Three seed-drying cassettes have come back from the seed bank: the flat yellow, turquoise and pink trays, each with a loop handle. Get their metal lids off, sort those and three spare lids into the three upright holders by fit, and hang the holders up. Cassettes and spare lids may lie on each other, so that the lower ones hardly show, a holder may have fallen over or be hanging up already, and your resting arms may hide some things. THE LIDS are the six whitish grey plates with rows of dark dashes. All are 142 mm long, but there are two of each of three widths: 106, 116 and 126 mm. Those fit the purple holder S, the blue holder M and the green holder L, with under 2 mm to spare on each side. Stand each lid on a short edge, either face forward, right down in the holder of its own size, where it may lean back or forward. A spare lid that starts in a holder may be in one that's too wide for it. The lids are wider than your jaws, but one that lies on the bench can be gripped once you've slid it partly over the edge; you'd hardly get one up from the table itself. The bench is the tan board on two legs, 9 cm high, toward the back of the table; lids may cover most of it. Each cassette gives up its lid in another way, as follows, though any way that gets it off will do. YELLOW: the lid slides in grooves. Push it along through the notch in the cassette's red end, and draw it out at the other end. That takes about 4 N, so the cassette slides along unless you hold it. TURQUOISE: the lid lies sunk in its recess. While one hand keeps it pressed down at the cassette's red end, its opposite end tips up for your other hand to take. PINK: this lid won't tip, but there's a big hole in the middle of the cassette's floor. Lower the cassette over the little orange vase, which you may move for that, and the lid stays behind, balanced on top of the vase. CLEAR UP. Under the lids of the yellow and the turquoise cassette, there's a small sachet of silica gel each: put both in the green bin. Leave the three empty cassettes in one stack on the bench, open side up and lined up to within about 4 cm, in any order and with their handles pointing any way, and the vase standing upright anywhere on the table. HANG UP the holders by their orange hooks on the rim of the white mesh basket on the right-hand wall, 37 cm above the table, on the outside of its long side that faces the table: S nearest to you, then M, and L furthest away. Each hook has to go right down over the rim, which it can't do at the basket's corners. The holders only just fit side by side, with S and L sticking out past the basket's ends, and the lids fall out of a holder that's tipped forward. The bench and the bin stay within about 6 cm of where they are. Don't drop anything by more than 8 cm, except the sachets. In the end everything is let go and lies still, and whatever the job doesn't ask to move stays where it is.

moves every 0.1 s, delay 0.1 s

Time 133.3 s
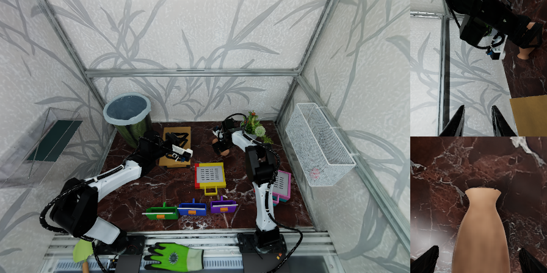C550 R525716405477591534584501554091 L478659381570521568490598481031

R499507504502502501500 L465473507498491500500
R500507503 L473472506499493500500
R500506502 L474470504500493500500
R500506500 L472471504499493500500
R501506499 L465470506498492500500
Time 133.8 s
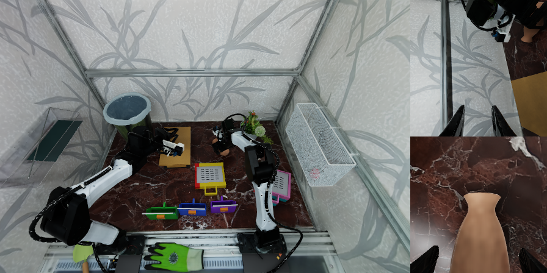C550 R524716406477591535584501554091 L466653383562523575491597478031

R501506499 L473473504499494500500
R501506499500501500460 L474472502499494500500
R501506498500501500460 L473474501498494500500
R501505498500501500479 L465470502498492500500
R501505498499501500488 L473473501500494499500
